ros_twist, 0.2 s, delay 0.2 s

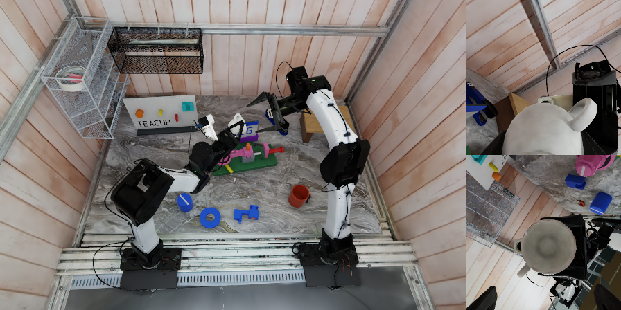R 391 -53 285, -11 91 -40, -78 -33 -53, 89. L 387 4 246, 76 -62 18, -44 -29 85, 61. Camera -180 50 950, 54 -3 -84, -3 -100 2

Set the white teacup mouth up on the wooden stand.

right_twist: {linear: {x: -0.001, y: 0.001, z: -0.002}, angular: {x: 0.00, y: 0.00, z: 0.00}}
right_gripper: {position: 0.090}
left_twist: {linear: {x: 0.002, y: -0.001, z: 0.002}, angular: {x: 0.00, y: 0.00, z: 0.00}}
left_gripper: {position: 0.055}
